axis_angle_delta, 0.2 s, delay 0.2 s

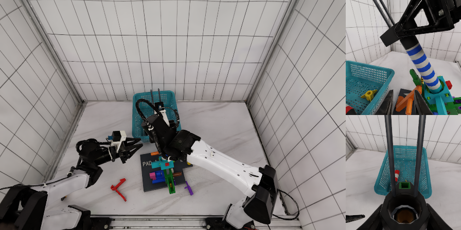R 319 -10 304, 84 18 -51, 21 -98 0, 54. L 279 84 226, 42 -91 -1, -91 -42 1, 26. Camera -123 -60 886, 65 0 -76, 0 -100 0

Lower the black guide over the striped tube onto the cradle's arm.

right position: -0.2 -0.1 -0.4; rotation: 0.18 -0.82 0.54 0.1; gripper: 4.1
left position: 0.0 0.0 0.0; gripper: 2.6
